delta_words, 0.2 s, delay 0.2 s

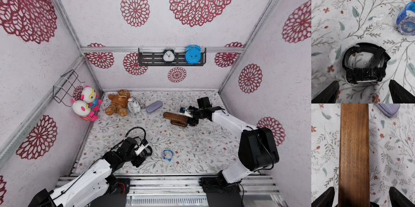R 222 694 453, -42 82 39, 27 -30 91, 80. L -91 759 223, 46 82 34, 62 -2 -78, 75. Camera 799, 0 77 64, 100 0 0

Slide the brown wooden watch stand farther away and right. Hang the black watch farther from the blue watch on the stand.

R left 7 down 28 near 1 tipnear 2 open 1 L right 5 down 11 away 3 tipaway 1 cw 1 close 1
